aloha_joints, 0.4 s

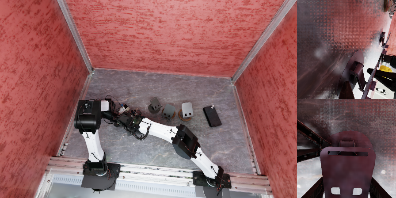R joints 66 136 114 -57 13 51, 238 141 28, 28 7 -96, 24 -97 0, 58. L joints 4 116 58 -47 54 18, 279 187 12, -10 -81 -57, -7 -57 82, 0. Camera -119 45 961, 54 3 -84, 8 -100 1
[0.068, 2.018, 1.013, -0.827, 0.940, 0.322, 0.00, 1.157, 2.365, 1.982, -0.992, 0.220, 0.895, 0.61]

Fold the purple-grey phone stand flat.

[0.061, 2.023, 1.012, -0.826, 0.877, 0.313, 0.00, 1.157, 2.368, 1.986, -1.002, 0.220, 0.893, 0.77]
